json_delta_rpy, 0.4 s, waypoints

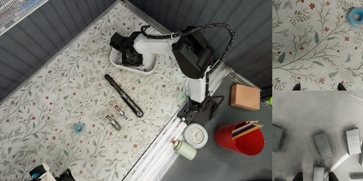R 393 -275 19, 12 -13 -98, -75 -66 -1, 29. L 245 295 129, 48 -10 -87, -21 -98 0, 47. Camera 139 -8 760, 18 -21 -96, -76 -65 0

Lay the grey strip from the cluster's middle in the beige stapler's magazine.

{"right": {"position": {"x": -4.3, "y": -1.0, "z": -3.2}, "rotation": {"roll": 0.0, "pitch": 0.7, "yaw": 0.8}, "grip": 0.31}, "left": {"rotation": {"roll": -0.1, "pitch": 0.1, "yaw": 0.0}, "grip": 0.50}}
